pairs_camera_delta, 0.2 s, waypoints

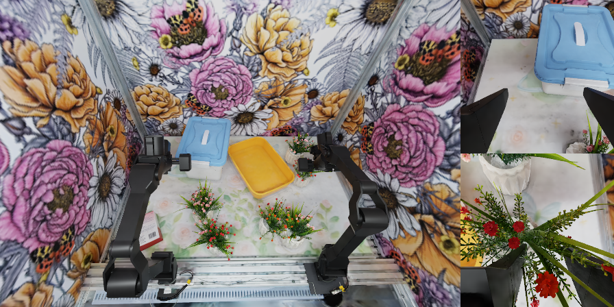R 411 73 937, 15 30 94, 99 -1 -15, 41. L -238 23 772, -3 -14 99, 100 0 3, 86. Camera 882, 2 -65 -76

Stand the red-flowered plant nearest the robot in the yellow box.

R: position x=-1 y=+8 z=+31 rotation rx=-0.1 ry=+0.1 rz=+0.0 | L: position x=+0 y=+0 z=+0
